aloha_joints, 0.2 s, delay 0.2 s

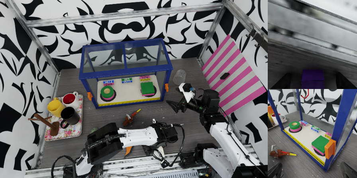R joints -3 51 26 4 -47 -16, 287 -198 220, 68 69 -26, 71 -71 -1, 95. L joints -78 121 83 -52 0 84, 84 -72 16, 1 0 -100, -32 95 0, 70. Camera -93 30 889, 56 -4 -83, -10 -99 -3
[-1.359, 2.104, 1.449, -0.903, -0.006, 1.470, 0.74, -0.059, 0.893, 0.451, 0.064, -0.812, -0.275, 1.00]

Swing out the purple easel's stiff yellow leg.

[-1.359, 2.104, 1.449, -0.903, -0.006, 1.470, 0.09, -0.059, 0.893, 0.451, 0.064, -0.811, -0.275, 1.00]
